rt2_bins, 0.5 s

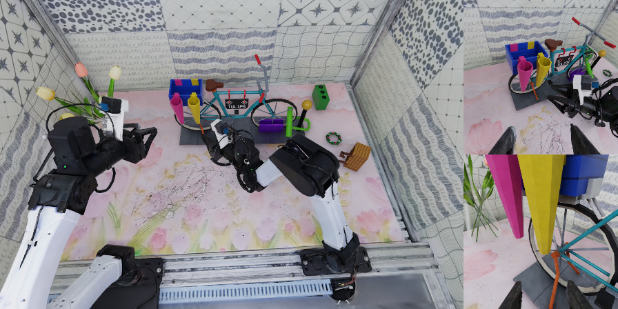R 414 60 121, 75 67 -2, 67 -75 -1, 38. L 288 206 319, 79 -47 -39, -45 -88 16, 49. Camera -117 2 858, 51 -2 -86, -5 -100 -1

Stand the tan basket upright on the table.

0 129 128 129 129 128 128 145 128 128 128 128 128 128 110
